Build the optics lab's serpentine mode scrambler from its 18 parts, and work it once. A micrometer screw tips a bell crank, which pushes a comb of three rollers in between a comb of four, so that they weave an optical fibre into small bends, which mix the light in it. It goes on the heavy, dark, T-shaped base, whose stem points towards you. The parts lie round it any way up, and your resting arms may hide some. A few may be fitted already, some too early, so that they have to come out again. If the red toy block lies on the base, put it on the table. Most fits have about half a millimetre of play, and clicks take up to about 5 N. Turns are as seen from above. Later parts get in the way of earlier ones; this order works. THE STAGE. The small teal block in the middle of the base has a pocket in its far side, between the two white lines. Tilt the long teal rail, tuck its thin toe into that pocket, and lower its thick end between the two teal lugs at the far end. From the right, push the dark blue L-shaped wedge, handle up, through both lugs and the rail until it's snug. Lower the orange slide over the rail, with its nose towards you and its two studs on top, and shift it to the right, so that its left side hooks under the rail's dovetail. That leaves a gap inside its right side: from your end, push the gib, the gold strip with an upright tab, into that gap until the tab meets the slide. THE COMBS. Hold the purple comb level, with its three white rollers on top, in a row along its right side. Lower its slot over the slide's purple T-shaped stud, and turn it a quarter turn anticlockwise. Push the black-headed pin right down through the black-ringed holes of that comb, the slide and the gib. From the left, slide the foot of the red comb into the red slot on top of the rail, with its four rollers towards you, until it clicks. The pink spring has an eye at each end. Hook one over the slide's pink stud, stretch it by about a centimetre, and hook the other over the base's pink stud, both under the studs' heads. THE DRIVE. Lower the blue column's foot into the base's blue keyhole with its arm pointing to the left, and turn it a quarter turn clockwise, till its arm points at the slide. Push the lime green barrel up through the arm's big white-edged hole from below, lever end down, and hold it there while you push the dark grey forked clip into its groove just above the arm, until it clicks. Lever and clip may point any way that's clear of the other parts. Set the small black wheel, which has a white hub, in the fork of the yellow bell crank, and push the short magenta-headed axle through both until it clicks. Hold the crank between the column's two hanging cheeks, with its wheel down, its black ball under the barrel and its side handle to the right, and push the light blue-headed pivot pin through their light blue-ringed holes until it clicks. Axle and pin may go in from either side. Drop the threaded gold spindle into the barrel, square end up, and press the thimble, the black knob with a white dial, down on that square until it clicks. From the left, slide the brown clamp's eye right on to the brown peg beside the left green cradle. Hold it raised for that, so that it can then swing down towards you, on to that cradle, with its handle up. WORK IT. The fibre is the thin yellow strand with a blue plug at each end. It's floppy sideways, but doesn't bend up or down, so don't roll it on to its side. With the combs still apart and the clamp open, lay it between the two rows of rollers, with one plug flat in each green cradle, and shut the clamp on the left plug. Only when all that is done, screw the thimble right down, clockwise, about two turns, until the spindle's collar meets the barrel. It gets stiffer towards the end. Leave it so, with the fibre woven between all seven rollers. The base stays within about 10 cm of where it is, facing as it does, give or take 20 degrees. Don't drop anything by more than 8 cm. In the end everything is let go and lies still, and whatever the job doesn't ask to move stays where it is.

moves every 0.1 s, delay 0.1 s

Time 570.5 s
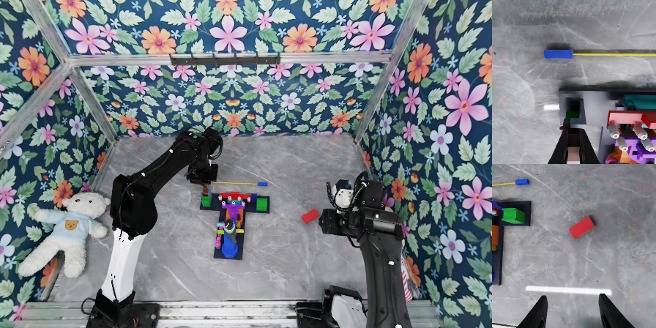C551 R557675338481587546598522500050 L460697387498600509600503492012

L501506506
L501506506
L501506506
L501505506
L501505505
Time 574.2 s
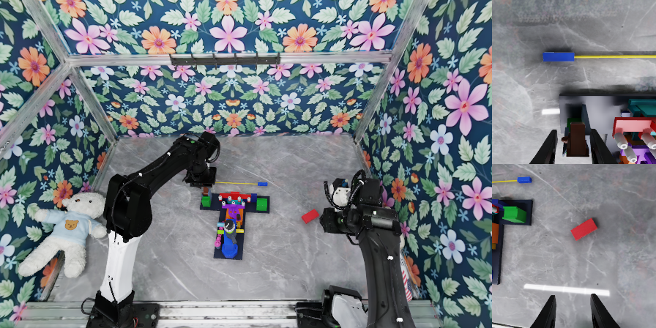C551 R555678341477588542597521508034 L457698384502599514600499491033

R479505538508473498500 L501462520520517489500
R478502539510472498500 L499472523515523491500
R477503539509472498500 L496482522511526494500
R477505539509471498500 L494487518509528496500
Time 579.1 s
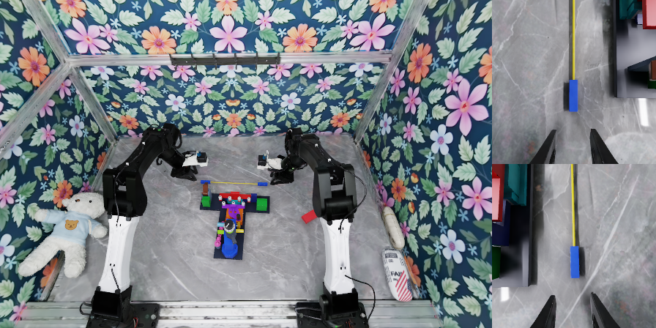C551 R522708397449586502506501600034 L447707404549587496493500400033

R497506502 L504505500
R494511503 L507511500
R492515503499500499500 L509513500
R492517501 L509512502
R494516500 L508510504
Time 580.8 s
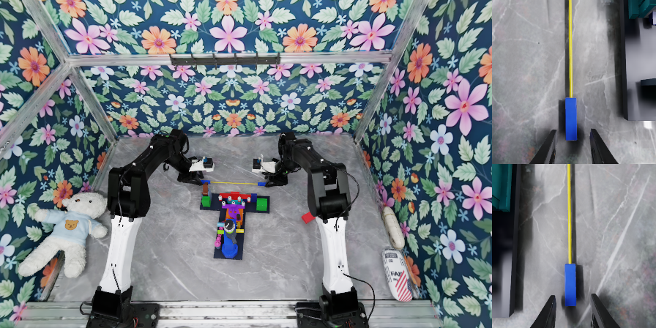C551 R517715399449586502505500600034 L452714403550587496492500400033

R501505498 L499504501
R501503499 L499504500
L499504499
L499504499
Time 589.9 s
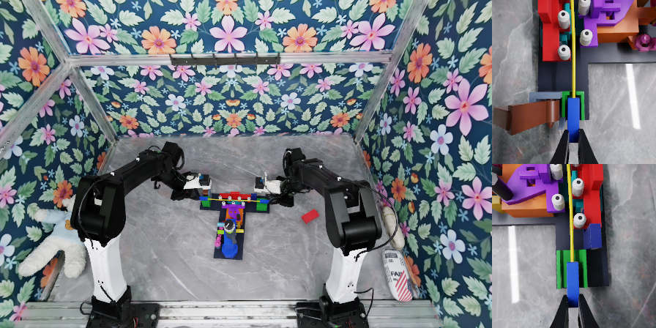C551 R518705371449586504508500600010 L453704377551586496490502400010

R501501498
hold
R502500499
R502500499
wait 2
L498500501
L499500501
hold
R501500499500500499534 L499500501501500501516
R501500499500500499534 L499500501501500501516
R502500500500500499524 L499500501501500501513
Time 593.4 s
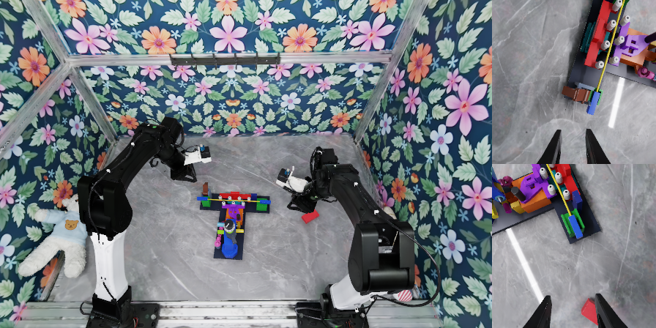C551 R535686359452585521550507586042 L452685387539592501527489404024

R520485484496530504500 L505496507489470509500
R520486483496530503500 L505497507490470509500
R520487483496530503500 L506499507491470509500
R521488482495530503500 L506500507492470509500
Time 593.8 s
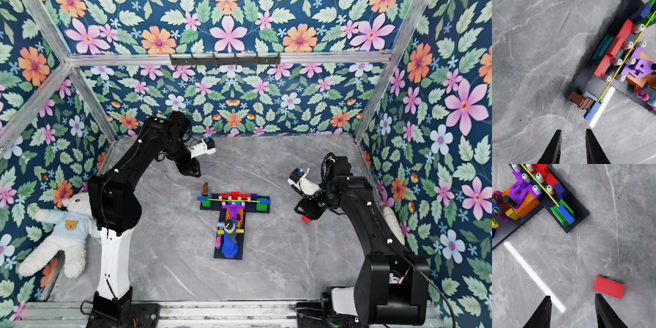C551 R541682353457585531572511569042 L456682390532595503552485416024

R522489482495530504500 L506501508493470508500
R522490481495530504500 L506501508494469508500
R521491480495530503500 L506502509496469507500
R521491480495529503500 L506502510497469506500
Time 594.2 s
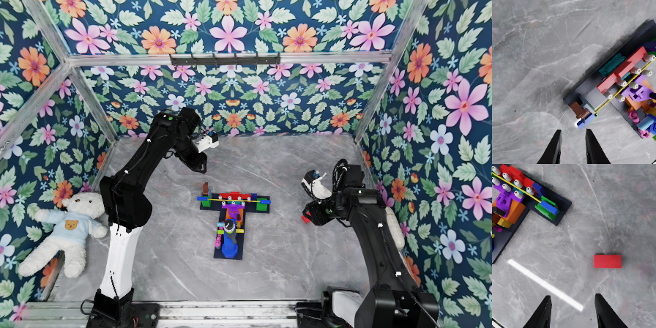C551 R547679347465585539588516545042 L460682394525597507573486433024

R522492480495530503500 L507503511499469505500
R523493479495530504500 L508503514500468504500
R522495479494529504500 L508506512501468504500
R521496479495529503500 L508507511501468504500
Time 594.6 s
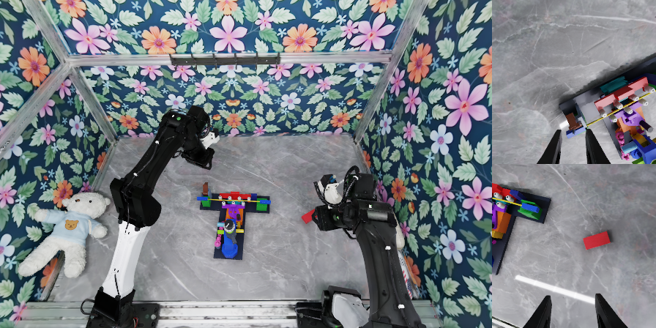C551 R554676341474585545596520518042 L464681397519597514589489455024

R514498486496520502500 L504510503499468505500
R508499492497513501500 L503511501498469505500
R505500498498507501500 L494515491495476507500
R504500500499504500500 L489518486492483508500
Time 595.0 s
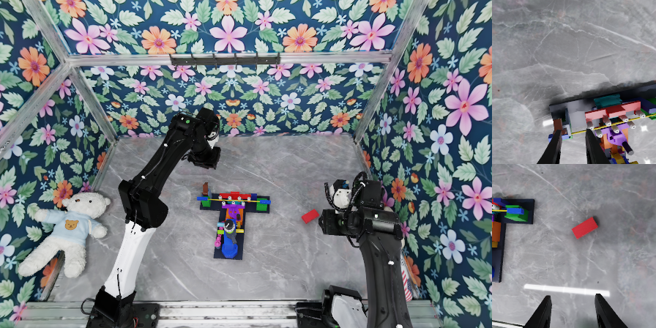C551 R556675337480587545598522502042 L467684396513598515598491480024

R503499501 L485518484491489508500
R503499502 L487505487496493506500
R502498502 L489500490498495505500
R502498502 L490494491499496504500
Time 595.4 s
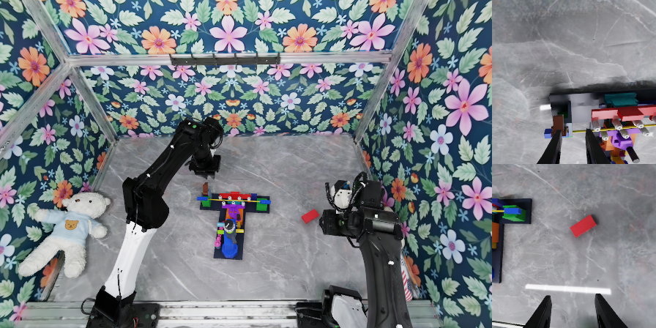C551 R557676337481587545598522500042 L463694390504600502599497488024

R501498502 L493485496502497502500
R501498502 L492485494501498503500
R500498502 L492485493500498503500
R500498502 L491486491500499503500
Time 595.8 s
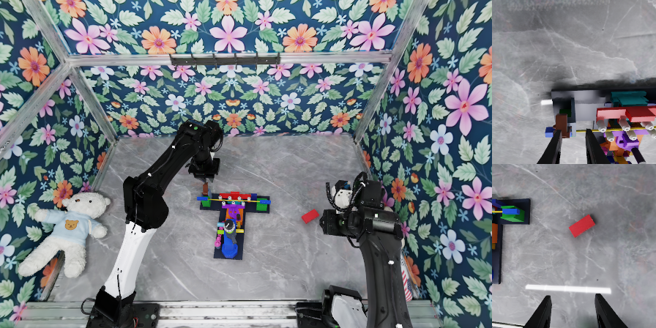C551 R557676337481587545598522500042 L462694389503600501599498489024

R500498502 L491487491500499503500
R500498502 L492487493501499503500
R500498502 L493485496502499502500
R500498502 L494484498503499502500
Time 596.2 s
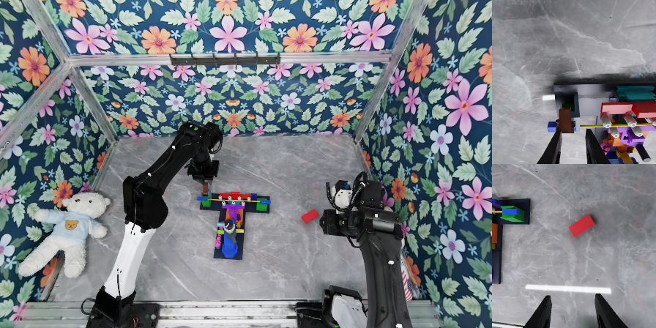C551 R557676337481587545598522500042 L461694387501600498599499490024

R500498502 L495484498503499502500
R500498501 L495484498503499502500
R500498501 L495484499503499501500
R500498501 L496485500503499501500
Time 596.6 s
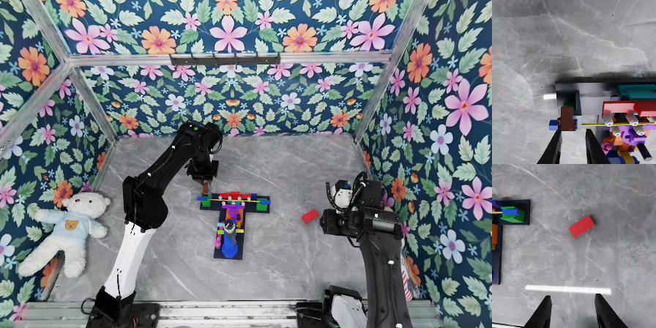C551 R557676338481587545598521500042 L461693387500600498599500490024

L498489500
L499495501
hold
hold
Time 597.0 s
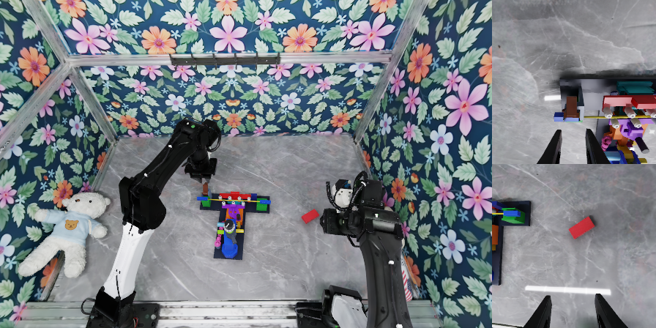C551 R557675338481587546598521500042 L460690387499600500600501491024

L501502500
L501503500
L501503500
L500503500
L500503500
L500503500
L500503500
L500503500
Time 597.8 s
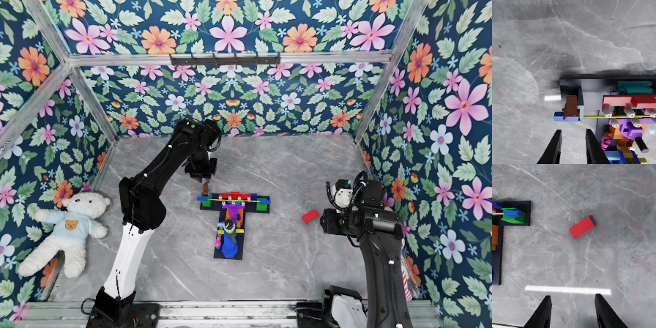C551 R557675338481587546598521500042 L460690386499600500600501491024

hold
hold
hold
hold
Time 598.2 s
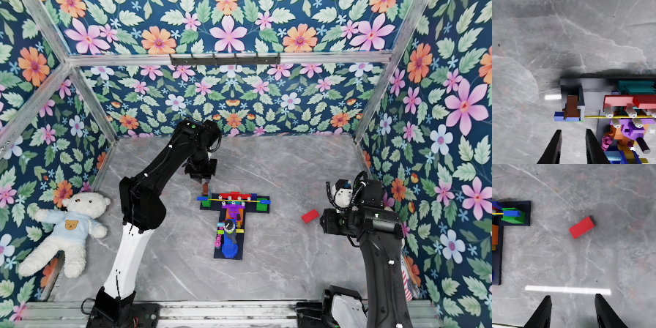C551 R557675338481587546598521500043 L460691386499600500600501491024

hold
L499505501
L498510501
L497512502
L499504503
L501498505504500498500
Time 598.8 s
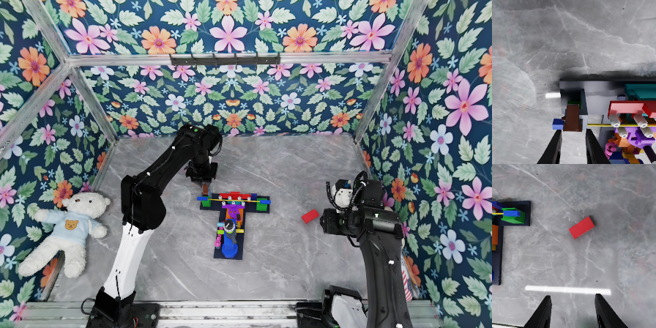C551 R557675338481587546598521500043 L459697386497600497600502490024

L501496505504500497500
L501498504504500498500
L501501504503500498500
L500503504503500498500
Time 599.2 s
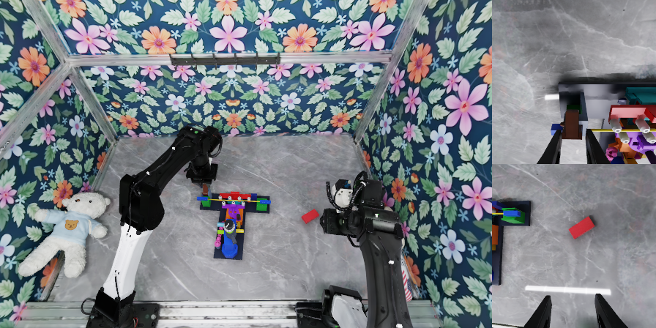C551 R557675338481587546598521500043 L460698386498600498600502490024

L500500504503500498500
L500496504503500498500
L501492506503500498500
L500491504
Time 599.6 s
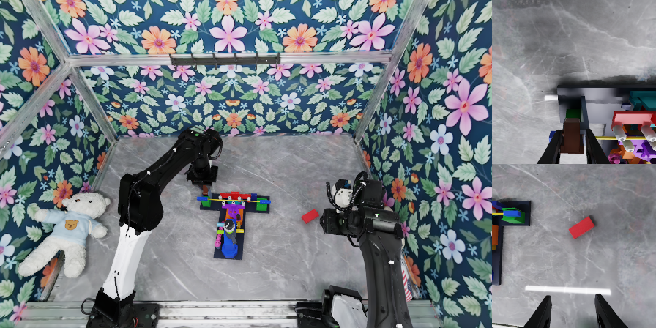C551 R557675338481587546598521500043 L460700386499600499600501490024

L500492504
L500492503
L500493503
L499494502
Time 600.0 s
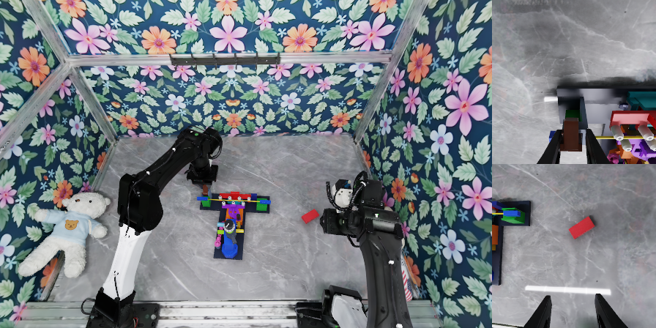C551 R557675338481587546598521500043 L460699386499600500600501491024

L500497502
hold
hold
L499504498
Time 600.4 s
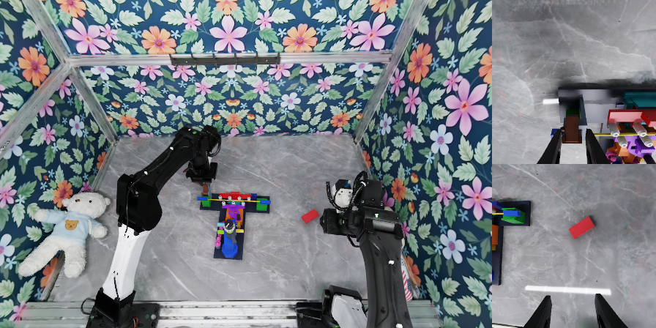C551 R557675338481587546598521500043 L460697388500600502600500491024

L499504497
L499504497
L499504498
L499504498
L499504498
L499504498
L500504498
L500503499
L500502500500500500490
L500501500500500500490
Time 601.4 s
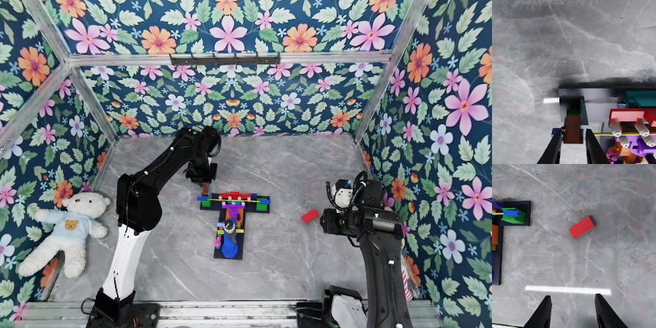C551 R557675338481587546598521500043 L459697387500600501600500491021

L500501500500500500495
hold
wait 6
L503500497503500500500
L505499493507500500500
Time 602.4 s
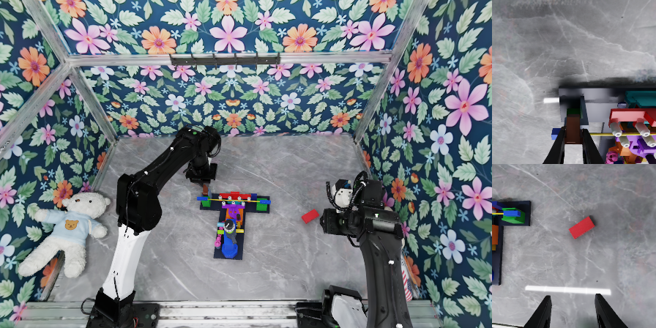C551 R557675338481587546598521500043 L459698387500600502600500491018

L505498492512500500500
L503497491513499500500
L502497489514499500500
L502497487513498500500
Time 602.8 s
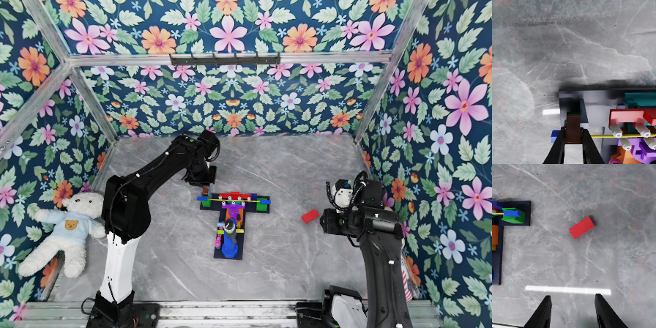C551 R557675338481587546598521500043 L459697386502598518600500490018

L502498485512498500500
L502499484512499500500
L501500482511499500500
L501501481511499500500
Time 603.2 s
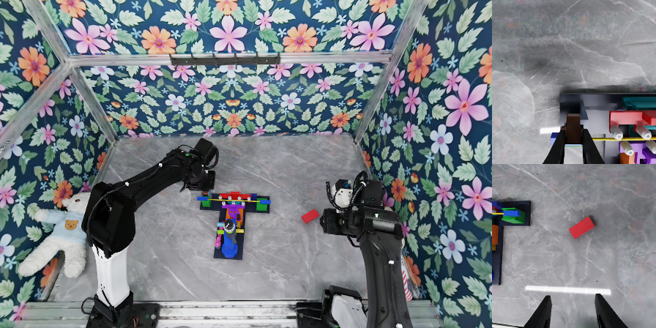C551 R557675338481587546598521500043 L459696384503593536600500491018

L501502480510500500500
L501504478509500501500
L501506477508500501500
L501508476508500501500
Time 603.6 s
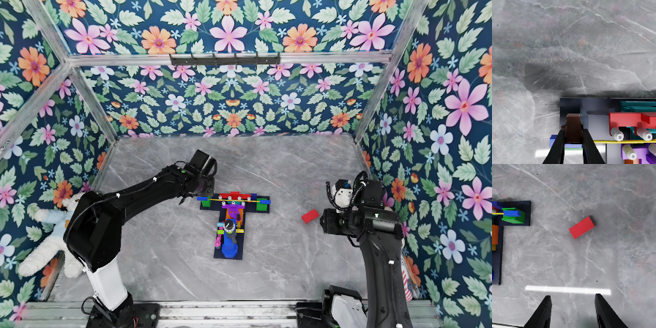C551 R557675338481587546598521500043 L459696382504585552600500492018

L501510476508500501500
L501512478508501500500
L501511481503501501500
L502512483503501501500
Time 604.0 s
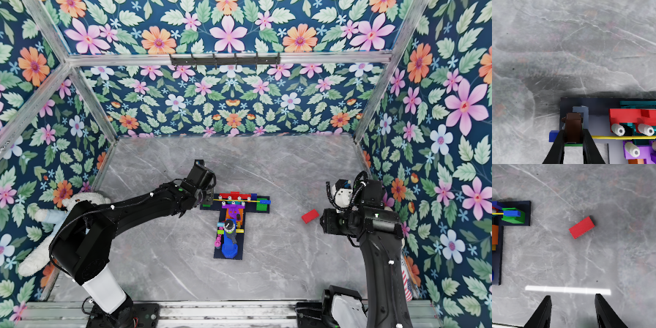C551 R557675338481587546598521500043 L459696379505577564600500493018

L502513484504501501500
L501513485503501501500
L502514487504501501500
L502515487505501501500
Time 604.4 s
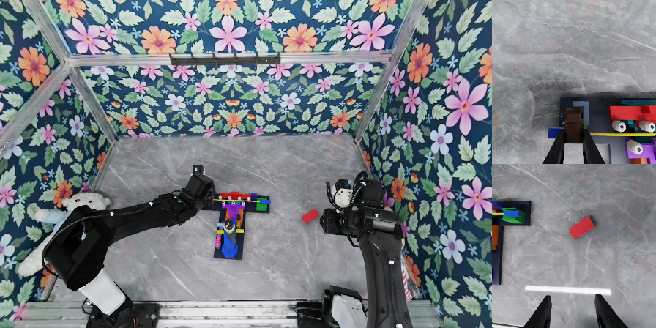C551 R557675338481587546598521500043 L459697377505571571600500493018

L501515488504501501500
L502513490
L502511491498502502500
L501512491496502503500
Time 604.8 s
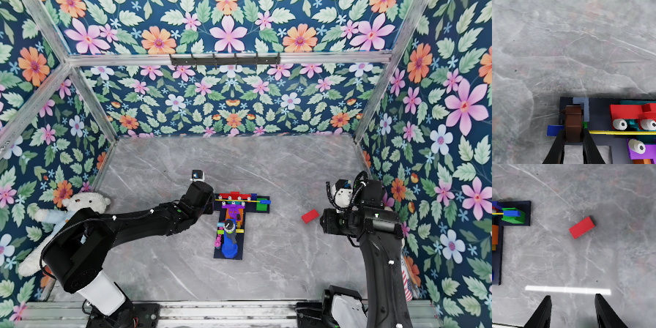C551 R557675338481587546598521500043 L458699376505566575600500494018

L501511491496502502500
L501511492495502502500
L501511492496502502500
L501510492496502502500
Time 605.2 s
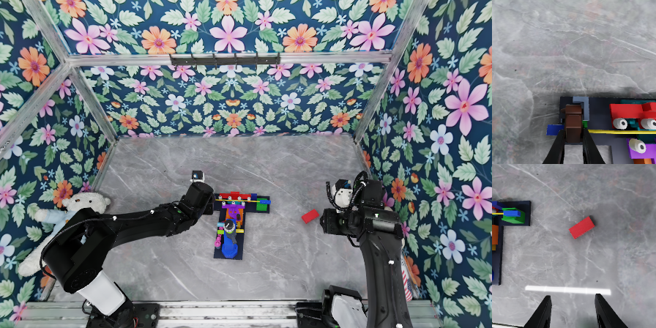C551 R557675338481587546598521500043 L458699376505565575600500494018

L501509493496502502500
L501508494496502502500
L501508495496501502500
L501507495497501501500
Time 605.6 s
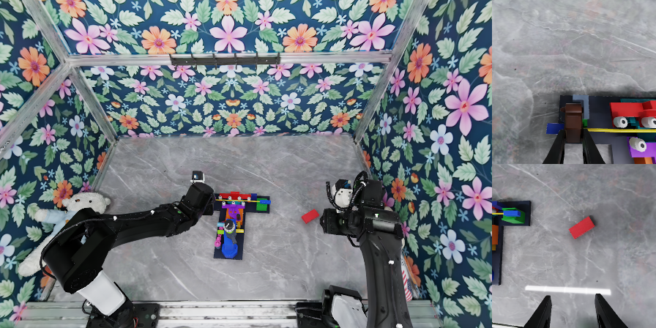C551 R557675338481587546598521500043 L459699375505566575600500493018

L501507496497501501500
L501506496497501501500
L501505496
L501504497
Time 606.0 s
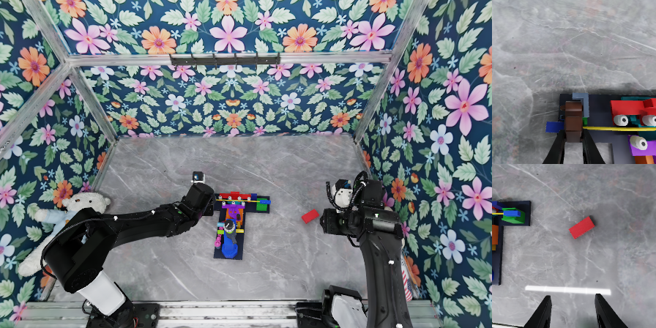C551 R557675338481587546598521500043 L459700375505566575600501493018

L501503498
L500503498
L500502499
L500502499
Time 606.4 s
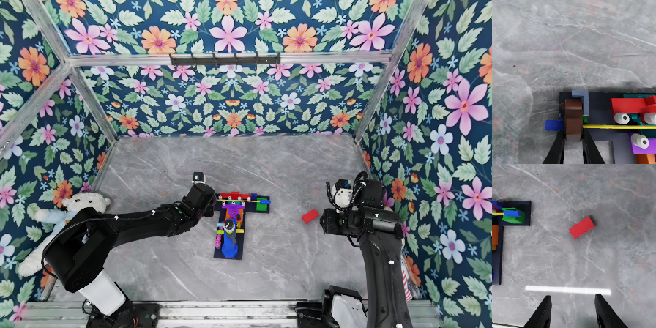C551 R557675338481587546598521500043 L459700375504567574600501493018

hold
hold
hold
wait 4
L500498501
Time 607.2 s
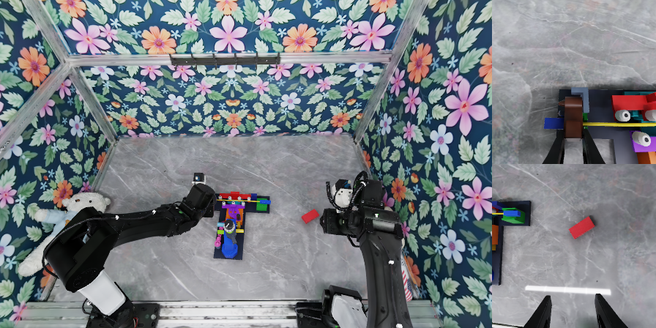C551 R557675338481587546598521500043 L459702374504569573600502492018

L500497501
L500496502
L500495502
L500495503
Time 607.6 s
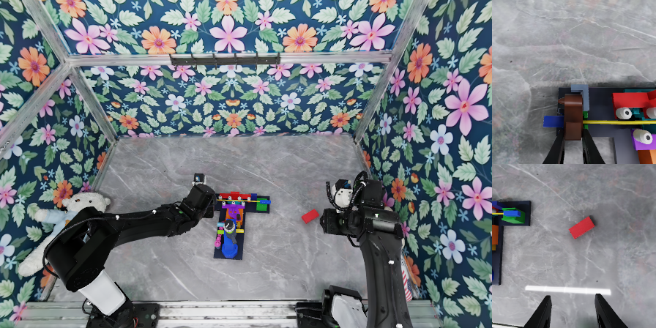C551 R557675338481587546598521500043 L459702374505569572600502492018

L500495503
L500495503503499499500
L500494503503499499500
L501494504503499499500
L500494504503499499513
L500494504503499499513
L501489508506498498508
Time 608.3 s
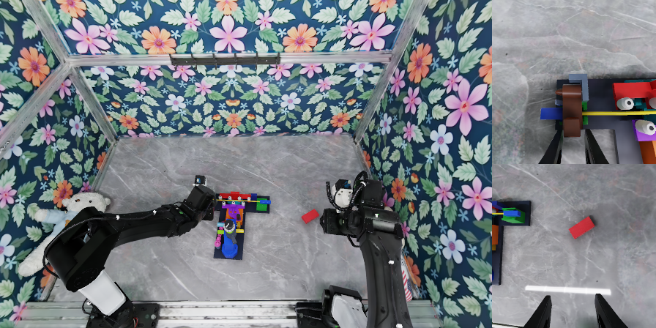C551 R557675338481587546598521500043 L459708368505576565599504487030

L501476522512495495500
L503473524513495495500
L504473524513495495500
L504469520512496495500
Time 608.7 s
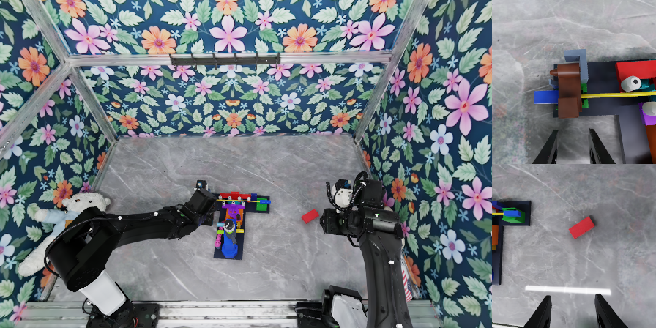C551 R557675338481587546598521500043 L458707369504575566599505488030

L504467514510497495500
L504458502506497495500
L505449494503496495500
L509450487497491493500
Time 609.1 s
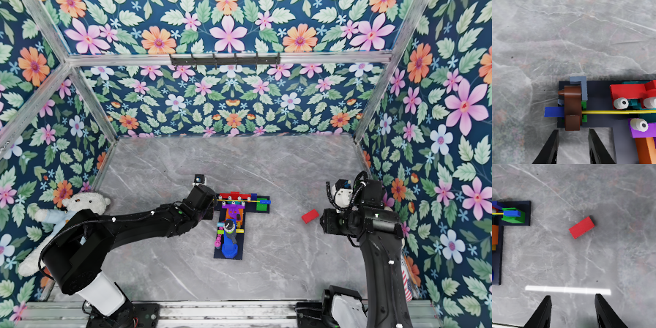C551 R557675338481587546598521500043 L459697371504570571600502492030

L513458480491487492500
L512473474485483492500
L508484470481481492500
L504493469479479493500
